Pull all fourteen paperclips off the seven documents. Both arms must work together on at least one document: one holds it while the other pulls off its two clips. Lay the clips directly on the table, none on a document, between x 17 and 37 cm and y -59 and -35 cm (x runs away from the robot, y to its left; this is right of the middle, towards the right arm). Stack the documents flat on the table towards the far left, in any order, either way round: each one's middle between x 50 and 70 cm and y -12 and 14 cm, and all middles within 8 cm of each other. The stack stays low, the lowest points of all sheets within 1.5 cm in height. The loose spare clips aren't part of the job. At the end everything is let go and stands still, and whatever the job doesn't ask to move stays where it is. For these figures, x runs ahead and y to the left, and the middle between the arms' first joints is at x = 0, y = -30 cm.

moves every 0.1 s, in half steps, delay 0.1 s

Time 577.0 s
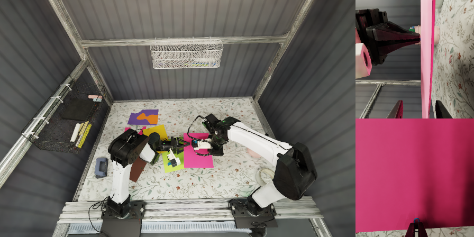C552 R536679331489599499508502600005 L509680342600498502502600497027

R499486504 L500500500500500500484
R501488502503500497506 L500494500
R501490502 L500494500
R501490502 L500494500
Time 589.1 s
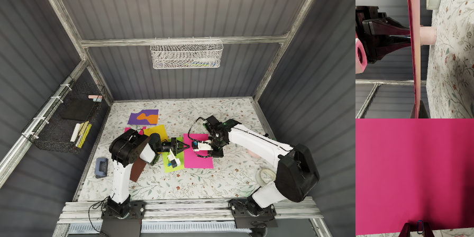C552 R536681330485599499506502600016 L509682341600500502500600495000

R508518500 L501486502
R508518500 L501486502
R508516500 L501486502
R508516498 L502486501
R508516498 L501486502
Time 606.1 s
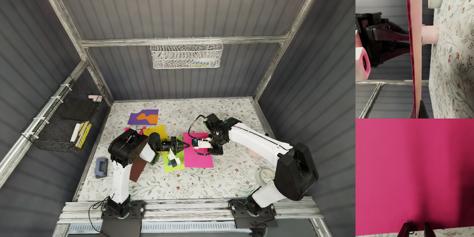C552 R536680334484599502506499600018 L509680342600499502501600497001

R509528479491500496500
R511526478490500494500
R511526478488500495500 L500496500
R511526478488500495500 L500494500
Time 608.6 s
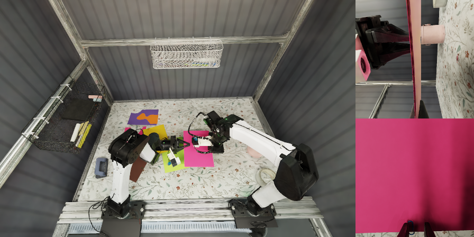C552 R536676334485599501506500600018 L509677342600495501505600503001

R507512488 L499524498486500508500
R507508488 L499522498487500506500
R507506488 L499518498489500505500
R507504488 L499514498491500505500
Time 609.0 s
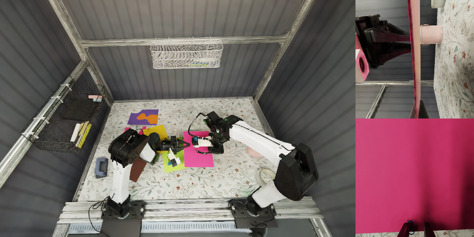C552 R536677333485599501506500600018 L509678342600497501503600501000

R505504488 L500512500493500504500
R504500491 L500508500495500504500
R502498493 L500506500
R503498495 L500506500
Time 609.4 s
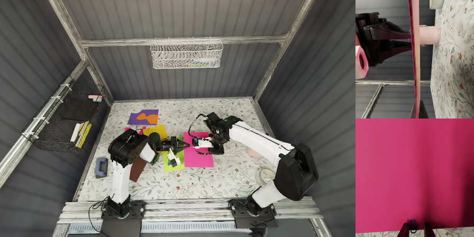C552 R536678333485599500506501600018 L509679342600498501502600498000

R501498496 L500504500
hold
hold
R498496501
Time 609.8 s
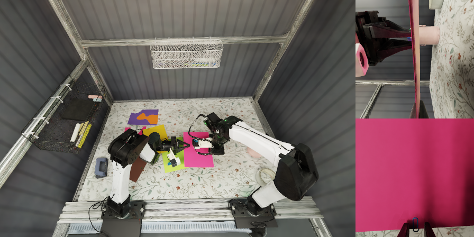C552 R537678332486599499506502600018 L509679342600499501501600497000

R498496501
R499496502
R498496501
R498496501
R496498501
R496502501
R498506501
R499508502
R499510502
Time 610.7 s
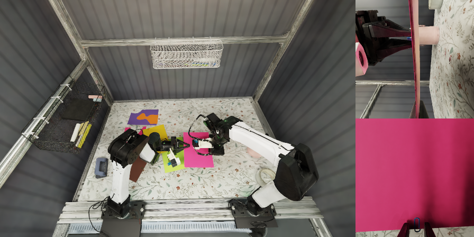C552 R537678331486599499506502600018 L509680342600499501501600497000

R497510503
R497512503
R499516502
R499518504 L501496502
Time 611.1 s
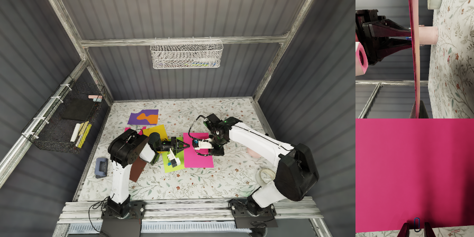C552 R537679331486599499506502600018 L509680342600500501500600496000

R499522504 L501494502
R499524502 L501492502
R499526502 L501492502
R499524502 L501492502
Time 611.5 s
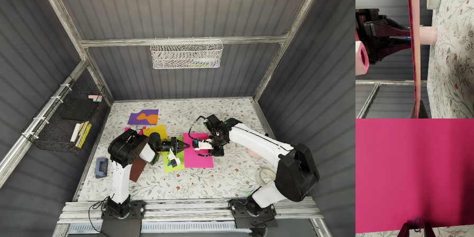C552 R537680331485599500506501600018 L509681342600500501500600496000

R499524502 L501490502
R499522502 L501488502
R499522502 L501488502
R499520502 L501488502
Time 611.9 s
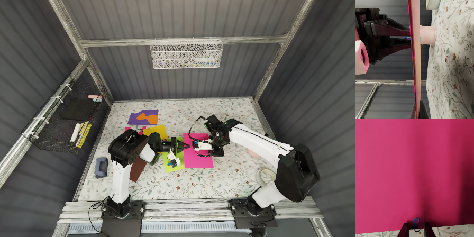C552 R537681331485599500506501600018 L509681342600501502500600495000

R501520502 L501488502
R501520502 L501488502
R501520502 L501490502
R500522500 L501490502
R501522502 L501492502
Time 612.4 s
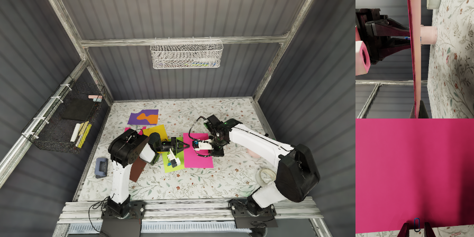C552 R537681331485599501506500600018 L509681342600500502500600496000

R500522500 L501494502
R500522500 L501494502
R500522500 L501494502
R500524500 L501496502
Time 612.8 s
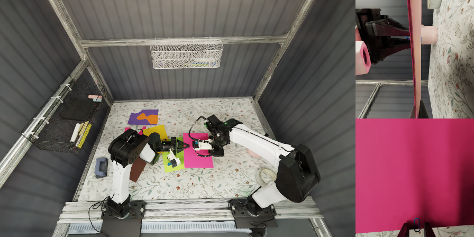C552 R537680331485599501506500600018 L509681342600500502501600497001

R500524500 L501496502
R500524500 L501496502
R500524500
R500524500
R500524500
R500524500
R500524500
R500524500495500497495
R500524500495500497495
R500524500495500497493
R501524502495500497494
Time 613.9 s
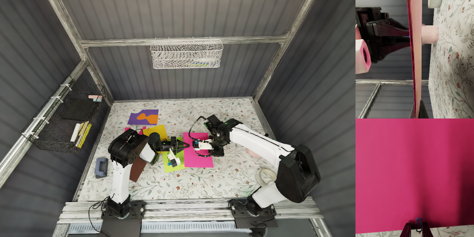C552 R537680331485599501506500600013 L509680342600499502501600497001

R501524502495500497495
R501524502
R499524502
R499524502
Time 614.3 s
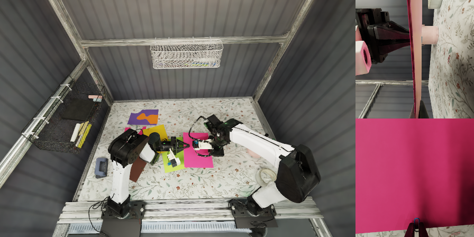C552 R537680332485599501507500600007 L509680342600499502501600497001

R501524502
R501524502497498497495
R499522502497498497495
R499522502495500497495
R500524500
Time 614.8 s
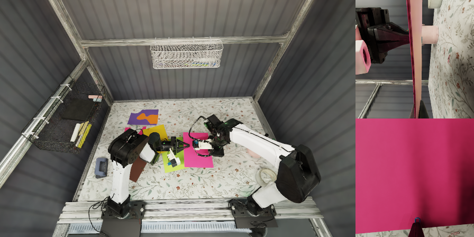C552 R537680332485599501507500600000 L509680342600499502501600497001

R500524500
R500522500
R500524500495498497506
R500524500
R500524500
R500524500
R500524500
R500524500
R500524500
R500522500
R500524500
R500500500
R500474500
R498468501496500507517
R496470501497500518517 L499508498
R496484499497498526511 L499520496489498505500
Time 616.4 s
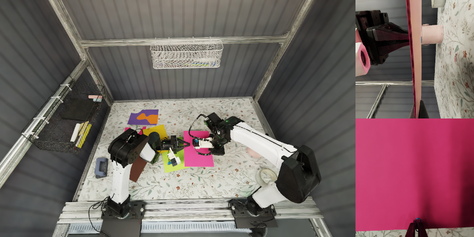C552 R537676331484599501507500600011 L510677343600496501504600502001

R493492504500498529500 L498526494487500506500
R492508502500496521500 L498530494486500508500
R493516504499496513500 L498532494488500508500
R493516504500496508500 L496530495488500508500
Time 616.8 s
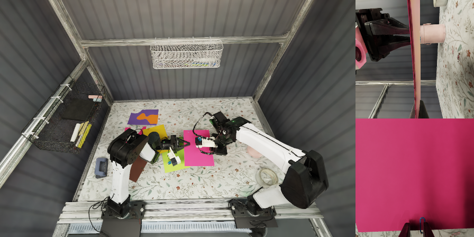C552 R537675331474597500507501600016 L510676343600496501504600502000

R493514506500496506500 L496524495491500505500
R494512508 L499520496493500504500
R494508510 L499516498
R496508509 L500514500
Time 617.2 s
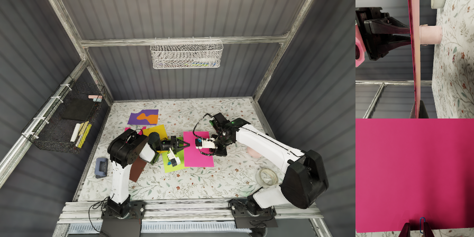C552 R536676330473596500506502600016 L509678342600497501503600499000

R496508509 L499512498
R496508509 L499512498
R496506509 L500510500
R498508507 L500510500
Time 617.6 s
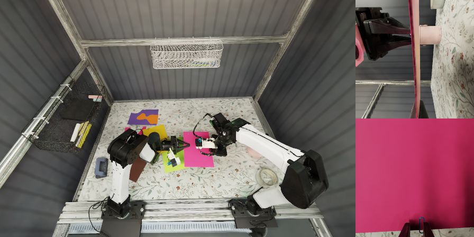C552 R536676331473596500506502600016 L509678342600498501502600498000

R497506505 L500508500
R498504501 L500504500
hold
hold
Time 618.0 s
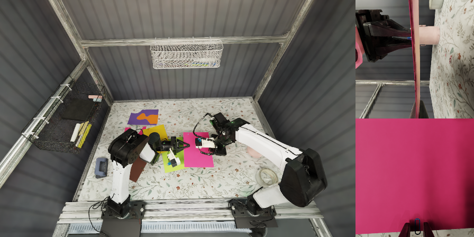C552 R536677331471596500505502600016 L509680342600498501502600497000

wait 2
R498502501
R496504501
R496506501
R496508501
R498510501
R498512501
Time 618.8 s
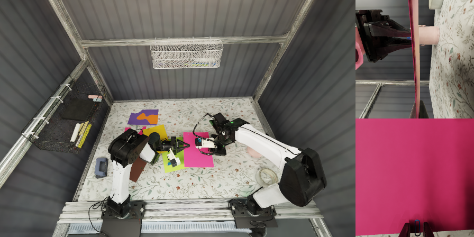C552 R536678331471596499505502600016 L509680342600499501501600497000

R498514501
R498516501
R498518501 L500494500
R500520500 L501492502
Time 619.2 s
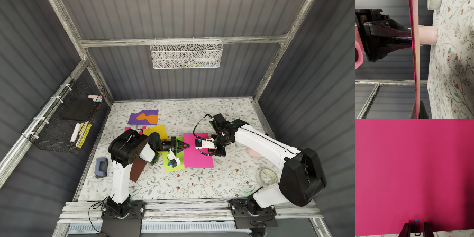C552 R536679331471596499505502600016 L509681342600500501500600496000

R500522500 L501490502
R500524500 L501488502505500496500
R500526500 L501486502505498496500
R500526500 L501484502505500496500
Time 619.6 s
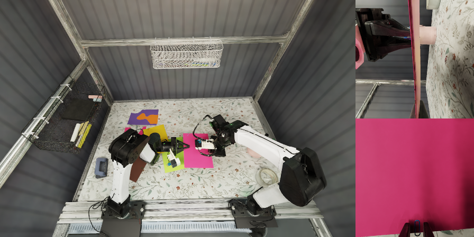C552 R536681331471596500505502600016 L509682342600500502500600494000

R500524500 L501482504507500496500
R500524500 L503482503507500496500
R500522500 L503480503507500496500
R501522498 L502482501507502496500
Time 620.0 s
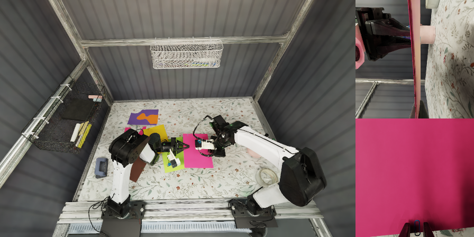C552 R536681332470595501505501600016 L509682342600501503499600494000

R501522498 L502482501507502496500
R501522498 L502482501507502496500
R501520498 L502482501507502496500
R501520498 L502482501507502496500
R501520498 L502482501507502496500
R501520498 L502484501505502496500
R501522496 L502486499505502496500
R501520496 L502486499
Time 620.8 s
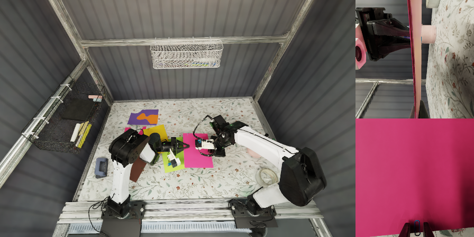C552 R536681332470595501505501600016 L509682342600500502500600495001

R501520496 L500486500
R501520496 L500488500
R501520496 L500488500
R501520498 L502488499
R501522498 L500488500
R501522498 L500488500
R501522498 L500490500
R501522498 L502490499
R501522498 L502490499
R501522498 L502490499
R501522498 L500490500
R501522498 L500490500
R501522498 L500490500
R501522498496502495495 L500490500
R501522498496502495495 L500490500
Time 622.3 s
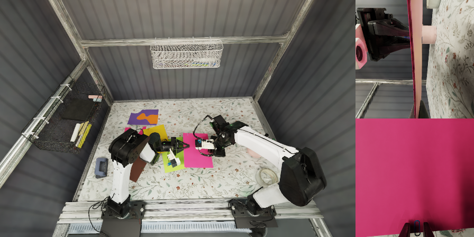C552 R536681332470595501505501600016 L509682342600500502500600495001

R501522498498502494494 L502490499
R502522499498502494495 L501490498
R502522499 L501490498
R503522497 L502490499505500496500
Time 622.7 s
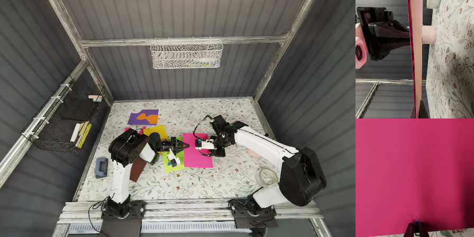C552 R535681332469595500506501600007 L509682342600500502500600494001

R503522497 L502490499506498498500
R503522497 L502490499508498498500
R503522497 L500490500508498498500
R503522497498500494500 L502492499508498498500
R503522497498500494500 L502492499508498498500
R503522497498500494500 L500492500508498498500
R503522497496500495500 L500492500508498498500
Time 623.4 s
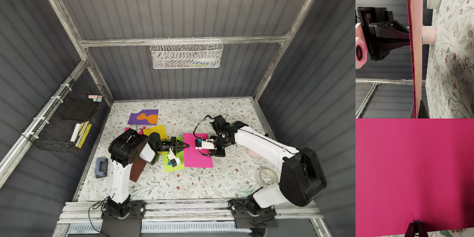C552 R535681332469595501506501600007 L509681342600500502500600494001

R503524497496500495500 L500492500506500498500
R501524496496500495500 L500494500505500496500
R501524496496500495500 L498494499
R501524496496500495500 L498494499
